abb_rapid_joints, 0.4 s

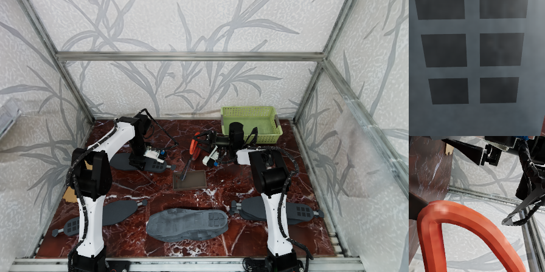R joints 14 133 81 42 -68 -111, 481 -27 133, 14 99 -6, -20 9 98, 56. L joints -12 129 110 -73 -1 85, 417 212 59, -5 1 -100, -99 14 5, 65. Camera -124 -59 888, 64 0 -76, 0 -100 0
T_ROB_R: MoveAbsJ [14.1,132.8,80.9,41.8,-68.3,-111.0], vmax, fine, tool0;
T_ROB_R: g_MoveTo 56.4;
T_ROB_L: MoveAbsJ [-12.1,128.9,109.9,-73.4,-0.5,85.4], vmax, fine, tool0;
T_ROB_L: g_MoveTo 64.6;

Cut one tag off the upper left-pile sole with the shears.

T_ROB_R: MoveAbsJ [14.0,132.3,81.0,42.2,-68.2,-110.9], vmax, fine, tool0;
T_ROB_R: g_MoveTo 15.4;
T_ROB_L: MoveAbsJ [-14.4,124.2,105.0,-70.7,-0.9,92.3], vmax, fine, tool0;
T_ROB_L: g_MoveTo 23.7;
